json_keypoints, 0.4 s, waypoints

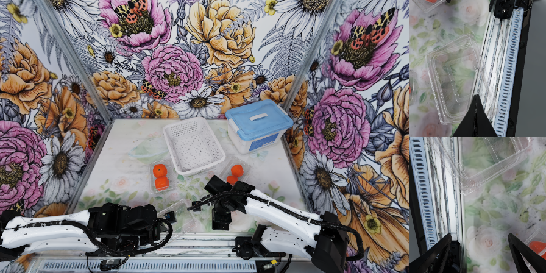R 100 -115 100, 0 29 -96, 100 0 0, 93. L 40 83 115, 9 -53 -84, -98 -21 3, 0. Camera -123 -68 867, 64 -1 -76, 0 -100 1
{"right": {"points": [100.4, -149.7, 215.3, 43.4, -115.4, 100.4, 156.8, -115.5, 100.1]}, "left": {"points": [28.5, 146.2, 216.6, 29.8, 80.6, 115.6, 49.3, 84.9, 115.0]}}

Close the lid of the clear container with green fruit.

{"right": {"points": [94.7, -164.6, 222.3, 43.3, -123.6, 106.9, 155.6, -141.3, 106.6]}, "left": {"points": [23.8, 133.0, 194.8, 33.5, 64.4, 96.4, 52.7, 70.1, 96.3]}}
